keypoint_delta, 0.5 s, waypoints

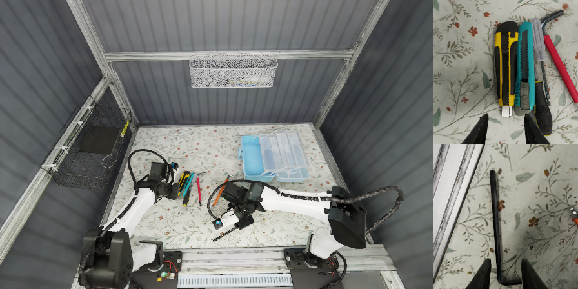R 59 813 252, -24 97 -6, -44 -5 90, 30. L -214 811 396, 13 89 43, 96 -1 -29, 37. Camera 884, -1 77 63, 100 2 0

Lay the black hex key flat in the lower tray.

R500510496509497490510504480 L500500500496500501504500499
